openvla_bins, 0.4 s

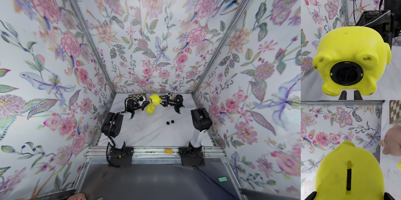R 99 -2 860, -95 -22 21, 1 66 75, 75. L -20 25 844, 90 -32 30, 44 75 -50, 9. Camera 885, 0 -65 -76

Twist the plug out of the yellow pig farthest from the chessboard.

128 128 128 128 128 128 103 128 129 128 150 121 134 23
